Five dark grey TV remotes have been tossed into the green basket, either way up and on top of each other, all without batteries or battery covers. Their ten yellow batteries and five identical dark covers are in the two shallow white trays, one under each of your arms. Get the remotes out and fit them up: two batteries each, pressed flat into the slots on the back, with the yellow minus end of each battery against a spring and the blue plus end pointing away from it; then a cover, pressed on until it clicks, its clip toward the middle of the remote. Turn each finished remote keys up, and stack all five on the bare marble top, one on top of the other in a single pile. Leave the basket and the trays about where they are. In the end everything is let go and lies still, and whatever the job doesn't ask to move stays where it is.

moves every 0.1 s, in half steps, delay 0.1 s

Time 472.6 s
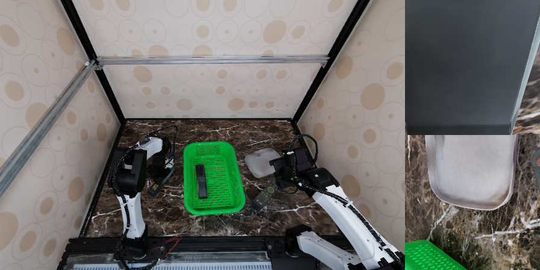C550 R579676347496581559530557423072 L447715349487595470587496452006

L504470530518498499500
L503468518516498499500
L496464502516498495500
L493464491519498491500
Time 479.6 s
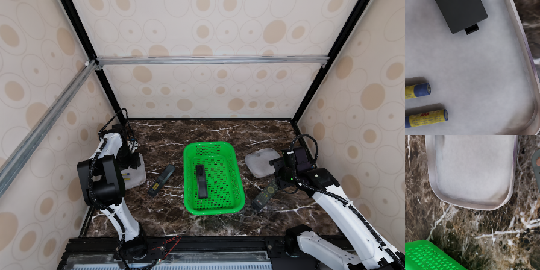C550 R579676347496581559530557423072 L412701365499600503600501496039

L429494539498460498500
L431498535498462498500
L442502532498464498500
L452506527496468498500
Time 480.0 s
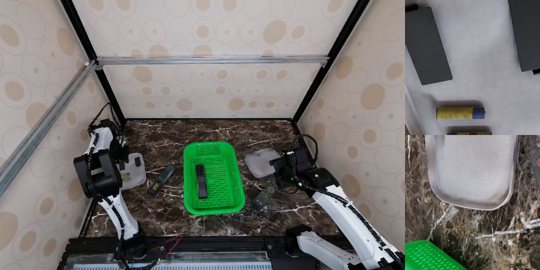C550 R579676347496581559530557423072 L400700371498600505599501515039

L462508521496472498500
L469510516496476498500
L473514512496480498500
L477514510496484498500
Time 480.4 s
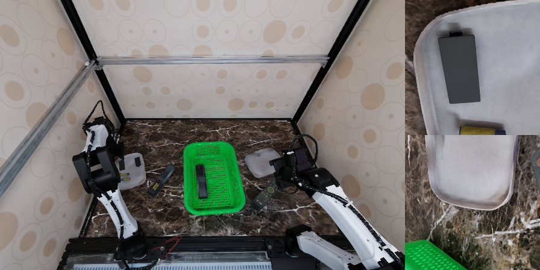C550 R579676347496581559530557423072 L395700375498600504597501525039

L479516511496486500500
L481514511498486500500
L485512507498488500500
L487514507498490500500
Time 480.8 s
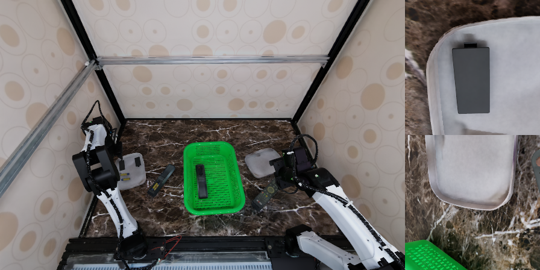C550 R579676347496581559530557423072 L393702376498600504596501529039

L487520507498492500500
L489520507498492500500
L489516507498494500500
L491512507500494500500
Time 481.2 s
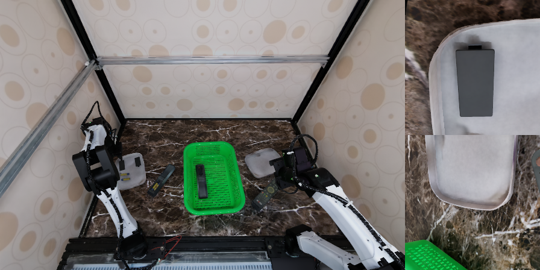C550 R579676347496581559530557423072 L392703376499600503595500530039

L491510507
L491510507
L491510507
L493508508
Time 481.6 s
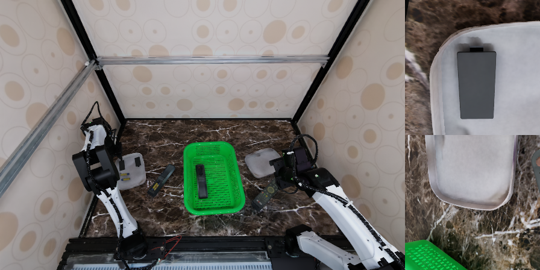C550 R579676347496581559530557423072 L392703376499600503595500531039

L496506506
L498500504
L498498502
hold
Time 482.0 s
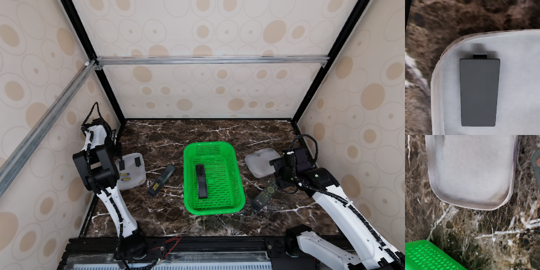C550 R579676347496581559530557423072 L392704376499600503595500533039

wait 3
L502510500
L504522502
L506546500
L508562497494500500500
L511568493492500497500
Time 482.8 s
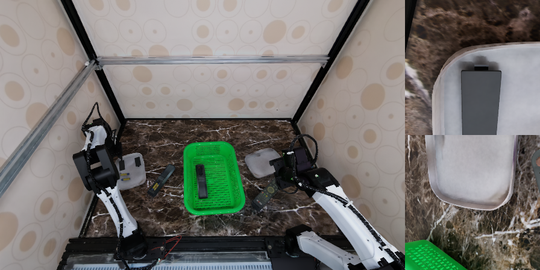C550 R579676347496581559530557423072 L391708377498600504594500533039

L506560496494500500500
L506550494494500500500
L506542494
L506536494494500498500
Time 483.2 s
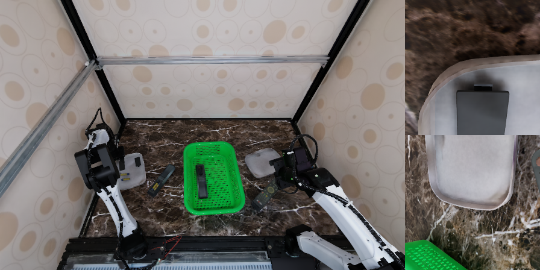C550 R579676347496581559530557423072 L391714378499600503594500534039

L509532491494502498500
L509532491492502497500
L509530491492502497500
L509532489492502497500
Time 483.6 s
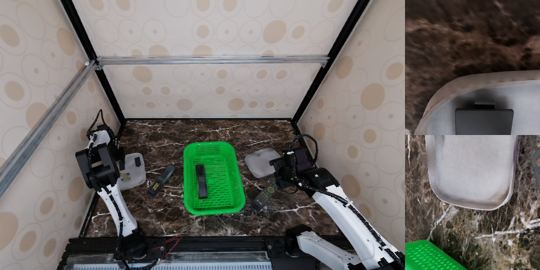C550 R579676347496581559530557423072 L391717378499600502594500534039

L507528488492502497500
L507524490494502500500
L509518489494502500500
L509516491494502500500
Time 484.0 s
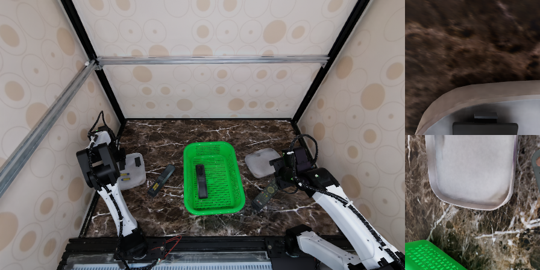C550 R579676347496581559530557423072 L391719378499600502594500534039

L509516487494502498500
L509516487494502498500
L509516487494502498500
L511516487494502498500
L509514489494502500500
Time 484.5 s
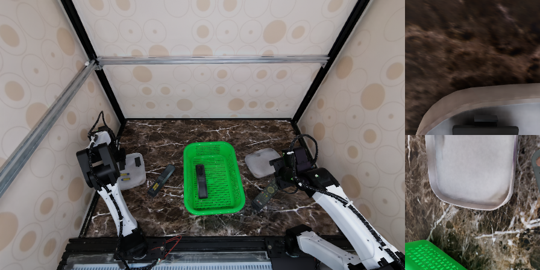C550 R579676347496581559530557423072 L391720377500600501594500534039

L507510492
L504504496
L504504498
L504504498
L504504498
L504504498
L504504498
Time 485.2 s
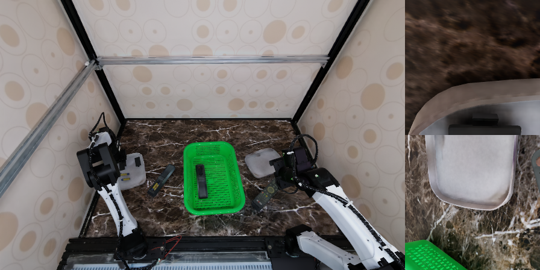C550 R579676347496581559530557423072 L391721377500600500594501534039

L502502498
L502502498
hold
L500502500
L500502500498500498483
L500502500498500498483
L498502500498500498490
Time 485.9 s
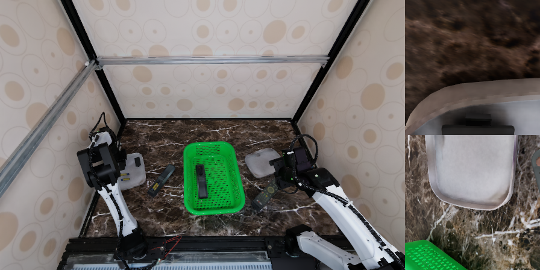C550 R579676347496581559530557423072 L392721377500600500594500533027

L496502498498500500495
L496502498498500500495
L496502500498500500495
L496502500500500500505
